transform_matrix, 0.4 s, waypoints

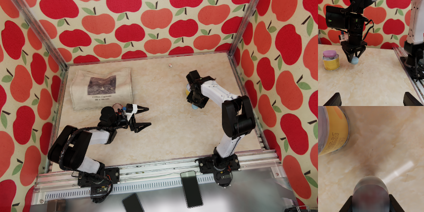R 321 -242 62, 14 -9 -99, -62 -78 -1, 41. L 222 35 168, 6 -100 -2, -100 -6 7, 77. Camera -164 3 977, 48 -3 -88, -10 -99 -2
right matrix: 0.771 -0.622 0.136 0.321 -0.615 -0.783 -0.094 -0.242 0.165 -0.011 -0.986 0.062; gripper: 0.041
left matrix: 0.068 -0.996 0.060 0.222 -0.015 -0.061 -0.998 0.035 0.998 0.067 -0.019 0.168; gripper: 0.077

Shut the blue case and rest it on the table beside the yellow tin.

right matrix: 0.771 -0.623 0.130 0.320 -0.614 -0.782 -0.102 -0.244 0.165 -0.002 -0.986 0.059; gripper: 0.030
left gripper: 0.078
